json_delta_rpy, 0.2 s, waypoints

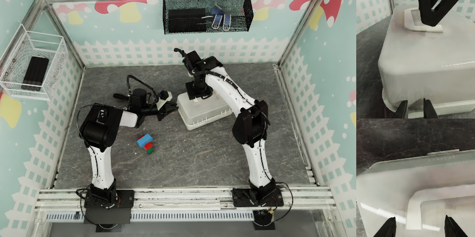R 414 -67 156, 24 6 -97, 27 -96 1, 51. L 402 33 85, 28 -92 -26, -96 -29 -1, 16. Camera -165 4 948, 50 1 -86, -1 -100 -2

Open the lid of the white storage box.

{"right": {"position": {"x": 0.6, "y": 2.7, "z": -12.5}, "rotation": {"roll": 0.2, "pitch": -0.3, "yaw": -0.5}, "grip": 0.56}, "left": {"position": {"x": 0.3, "y": -5.9, "z": -14.6}, "rotation": {"roll": 0.5, "pitch": 1.5, "yaw": 0.0}, "grip": 0.16}}
